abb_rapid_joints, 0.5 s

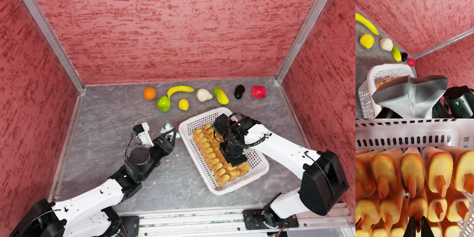R joints 34 87 64 -69 0 103, 209 -167 96, -2 -2 -100, -94 -35 2, 5. L joints -46 63 24 34 -12 -63, 277 63 224, 82 -56 -9, -21 -44 87, 41. Camera -107 44 890, 56 -1 -83, -5 -100 -2
T_ROB_R: MoveAbsJ [34.1,86.7,64.1,-68.5,0.0,103.3], vmax, fine, tool0;
T_ROB_R: g_MoveTo 5.1;
T_ROB_L: MoveAbsJ [-46.4,62.8,23.9,34.1,-12.5,-62.8], vmax, fine, tool0;
T_ROB_L: g_MoveTo 40.8;

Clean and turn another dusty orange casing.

T_ROB_R: MoveAbsJ [34.6,87.8,64.8,-68.1,0.0,103.5], vmax, fine, tool0;
T_ROB_R: g_MoveTo 0.0;
T_ROB_L: g_MoveTo 30.0;
